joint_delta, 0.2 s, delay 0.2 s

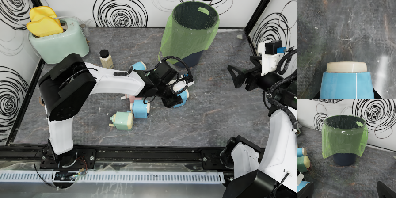R joints -34 42 36 -22 -56 -23, 263 -313 250, 87 41 -26, 42 -91 0, 92. L joints -56 112 69 -6 10 11, 254 -123 50, 21 -62 -76, -94 -33 0, 57. Camera -129 -1 703, 49 0 -87, 1 -100 0

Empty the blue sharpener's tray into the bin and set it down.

R558504495514506506500 L509443468536518493483
